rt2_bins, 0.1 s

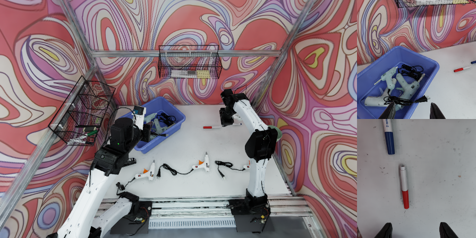R 449 -227 153, 19 -1 -98, -98 1 -19, 51. L 284 203 365, 88 -28 -38, -31 -95 -2, 40. Camera -120 65 886, 63 -1 -77, -2 -100 0

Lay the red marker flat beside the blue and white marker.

0 128 128 128 128 128 128 114 128 128 128 128 128 128 146
